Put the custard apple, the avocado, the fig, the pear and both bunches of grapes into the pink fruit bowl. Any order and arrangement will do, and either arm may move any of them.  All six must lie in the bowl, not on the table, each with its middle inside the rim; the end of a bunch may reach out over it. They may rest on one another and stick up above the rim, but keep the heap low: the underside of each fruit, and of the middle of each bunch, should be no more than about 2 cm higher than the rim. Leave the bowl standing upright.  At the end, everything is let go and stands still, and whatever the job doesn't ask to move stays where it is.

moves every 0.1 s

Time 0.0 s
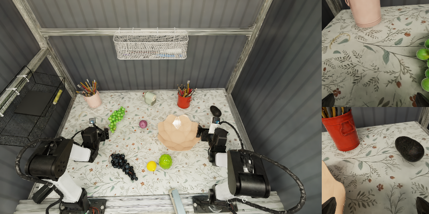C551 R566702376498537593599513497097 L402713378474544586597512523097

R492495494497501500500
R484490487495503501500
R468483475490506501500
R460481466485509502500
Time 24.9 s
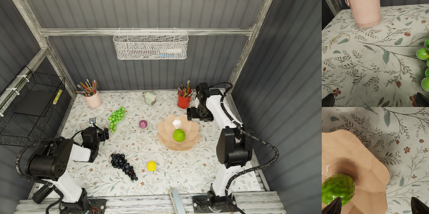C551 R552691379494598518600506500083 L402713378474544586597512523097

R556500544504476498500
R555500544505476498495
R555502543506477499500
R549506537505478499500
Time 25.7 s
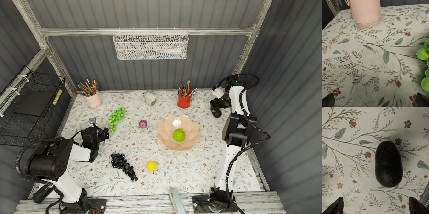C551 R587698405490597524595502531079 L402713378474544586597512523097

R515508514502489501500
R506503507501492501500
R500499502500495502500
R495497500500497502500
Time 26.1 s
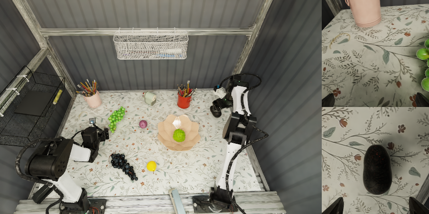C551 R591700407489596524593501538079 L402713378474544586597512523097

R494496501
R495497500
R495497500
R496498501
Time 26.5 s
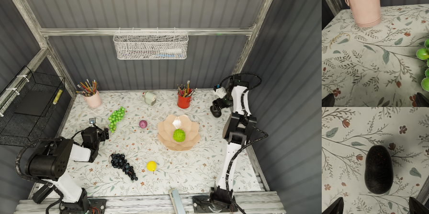C551 R590700407488596524592502538079 L402713378474544586597512523097

R497498501
hold
hold
hold
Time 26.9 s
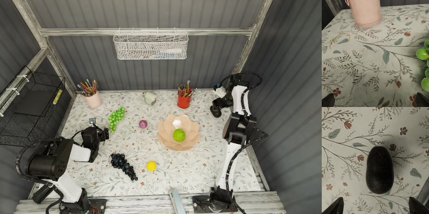C551 R590699407487596525592503538079 L402713378474544586597512523097

hold
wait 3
R503512502500499500500
R505524504500498500500
R505539507500497500500
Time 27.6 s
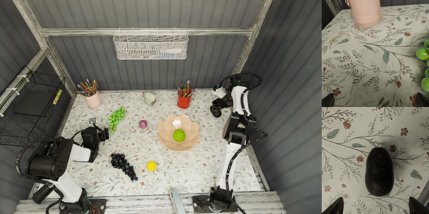C551 R590702408487596524592503540079 L402713378474544586597512523097

R504550508500497500500
R504549509
R503543510
R503531511503499499495
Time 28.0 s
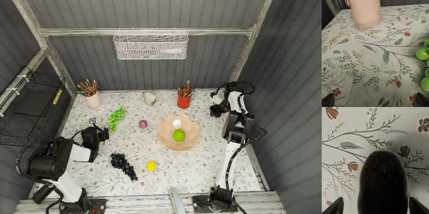C551 R590717409485597521591505541078 L402713378474544586597512523097

R502524510504499499495
R502515507503499499493
R500510503502500499493
R500506502501500500493
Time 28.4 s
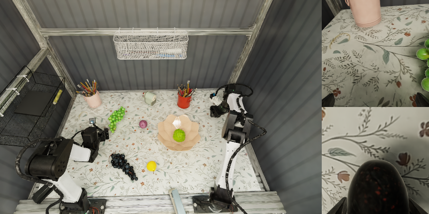C551 R590720411486596524591503542068 L402713378474544586597512523097

R500505501501500500493
R500504500500500500493
R500504499500500500493
R500504499500500500493
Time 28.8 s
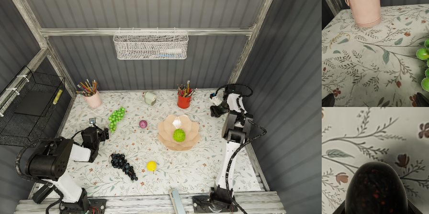C551 R590721411486596525591502542058 L402713378474544586597512523097

R500503498500500500493
R499502498499500500493
R499502497498500501493
R499502496498500501493
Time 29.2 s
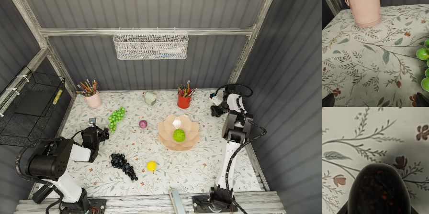C551 R590721412487596526591501542052 L402713378474544586597512523097

R499502496498500501493
R498502496498500501495
R498502496498500501506
R498502496
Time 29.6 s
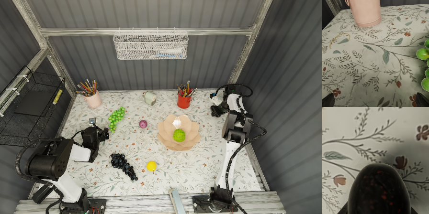C551 R590721412487596526591501542051 L402713378474544586597512523097

R498502496
R499502496
R499502496
R498502496
R499491495
R500480494
R502460491
R505442492
R509431498505500498500
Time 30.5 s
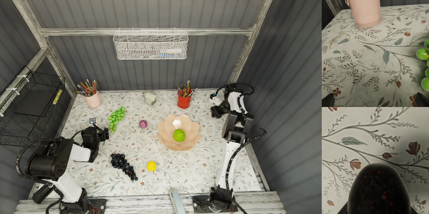C551 R589715407483597518591508542051 L402713378474544586597512523097

R511427502508500497500
R509445502507500497500
R507460503506500497500
R505474504506500497500
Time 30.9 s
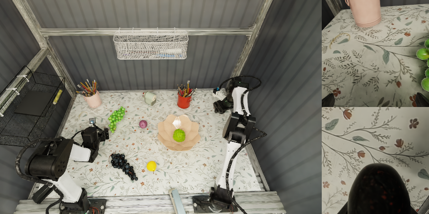C551 R590704406483597519591508542051 L402713378474544586597512523097

R506480507506500497500
R507480510508500496500
R507480511509500496500
R507481512508500496500
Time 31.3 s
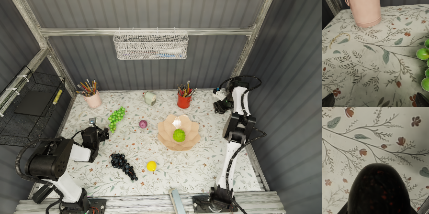C551 R590704405483597518590508542051 L402713378474544586597512523097

R507482510508500496500
R506483508507500497500
R504489504504500498500
R503496501
